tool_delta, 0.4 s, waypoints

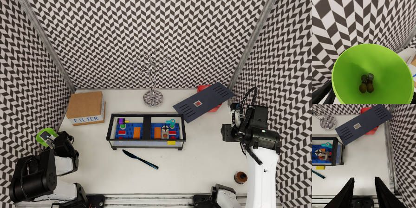R 306 620 354, -1 82 58, 100 0 1, 46. L -548 777 383, -84 23 48, 50 0 87, 95. Camera 889, 0 78 63, 100 1 0

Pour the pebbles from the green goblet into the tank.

R500500500500500500501 L508506504499502499485
